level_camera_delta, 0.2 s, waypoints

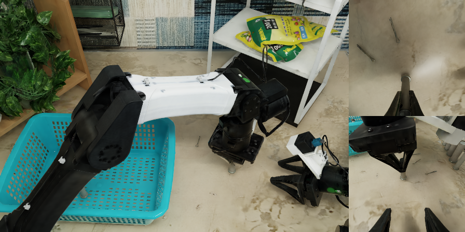R 224 652 449, -78 42 46, 51 1 86, 49. L 126 659 491, 7 99 16, 88 2 -48, 13. Camera 713, -1 72 69, 100 2 0

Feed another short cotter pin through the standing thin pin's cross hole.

R500500500500500500501 L506505497499501499487
